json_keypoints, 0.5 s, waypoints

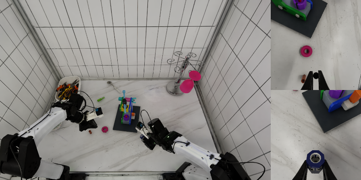R 203 -114 70, 34 47 -81, 80 -59 -1, 28. L 257 173 127, 5 -50 -87, -95 -30 12, 8. Camera -126 -65 893, 65 0 -76, 0 -100 -1
{"right": {"points": [162.7, -170.8, 168.1, 184.2, -100.1, 70.6, 222.5, -128.4, 70.1]}, "left": {"points": [250.9, 232.9, 230.7, 243.1, 168.8, 128.5, 269.9, 177.4, 125.1]}}

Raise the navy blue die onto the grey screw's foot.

{"right": {"points": [154.5, -142.6, 156.0, 204.2, -53.9, 91.4, 220.5, -65.4, 91.3]}, "left": {"points": [240.2, 183.2, 234.1, 237.5, 107.6, 140.4, 257.1, 111.3, 139.0]}}
